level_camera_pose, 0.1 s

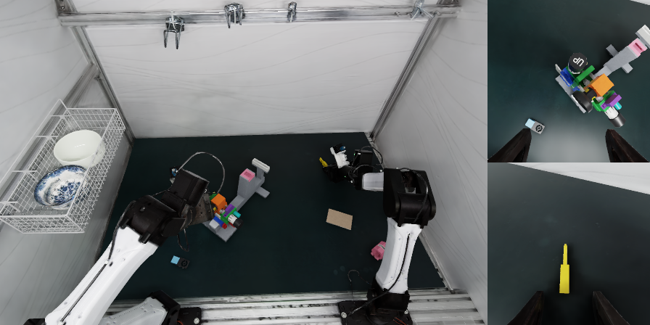R 368 856 689, -33 58 74, 91 0 41, 48. L -147 618 354, -2 81 59, 98 -11 19, 77. Camera 875, 0 77 64, 100 1 0
R592714422467558574591500541048 L463654338498581559598489519077

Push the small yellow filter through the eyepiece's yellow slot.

R591714423467558575591500540048
